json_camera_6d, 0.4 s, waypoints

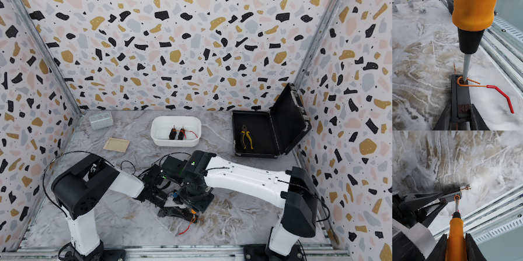R -4 254 718, -2 67 74, 80 46 -38, 20. L -43 320 816, 81 57 14, -37 68 -63, 24. Camera 855, 3 -66 -75
{"right": {"position": [-0.004, 0.254, 0.718], "rotation": [0.595, -0.588, 0.547, 0.803, 0.457, -0.383], "gripper": 0.020}, "left": {"position": [-0.043, 0.320, 0.816], "rotation": [0.459, -0.456, -0.763, -0.370, 0.682, -0.631], "gripper": 0.024}}

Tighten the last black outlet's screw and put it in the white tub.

{"right": {"position": [-0.003, 0.247, 0.714], "rotation": [0.577, -0.612, 0.540, 0.817, 0.443, -0.370], "gripper": 0.000}, "left": {"position": [-0.043, 0.320, 0.816], "rotation": [0.458, -0.457, -0.762, -0.369, 0.682, -0.631], "gripper": 0.000}}
